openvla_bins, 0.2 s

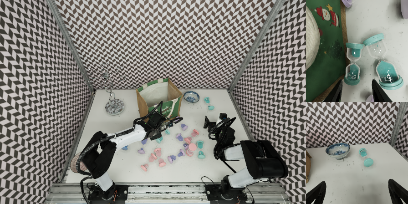R 379 100 896, 4 -67 74, 100 4 -2, 92. L 19 174 898, 19 17 97, 32 92 -22, 47. Camera 883, -1 -63 -77

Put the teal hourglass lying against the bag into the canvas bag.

128 128 128 128 128 128 255 128 128 128 128 128 128 129
